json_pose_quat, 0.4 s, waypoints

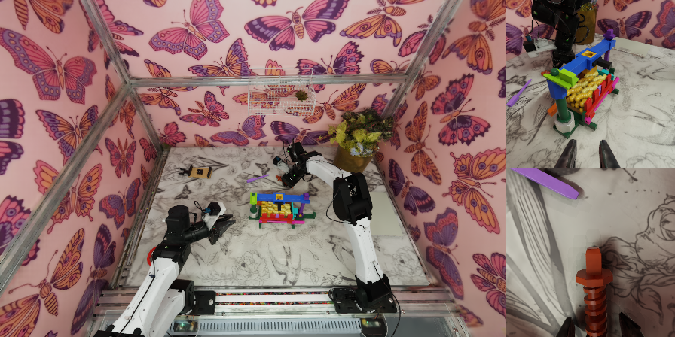R 497 -93 19, 23 25 -94, 75 -66 0, 34. L 225 148 180, 47 -84 -28, -87 -49 1, 22. Camera -120 61 885, 63 1 -78, -1 -100 -2
{"right": {"position": [0.497, -0.093, 0.019], "rotation": [0.070, -0.898, -0.405, -0.158], "gripper": 0.034}, "left": {"position": [0.225, 0.148, 0.180], "rotation": [0.304, 0.692, -0.401, 0.518], "gripper": 0.022}}

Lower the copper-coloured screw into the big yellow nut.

{"right": {"gripper": 0.000}, "left": {"rotation": [0.305, 0.691, -0.401, 0.518], "gripper": 0.043}}
